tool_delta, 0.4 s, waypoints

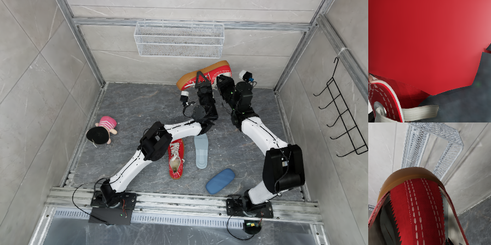R 155 601 645, -35 1 94, 34 93 12, 15. L 75 614 656, -24 -38 90, -20 -88 -42, 86. Camera 938, 0 83 56, 100 0 0

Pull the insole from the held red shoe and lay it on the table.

R502493498500501500494 L499498499501498501459
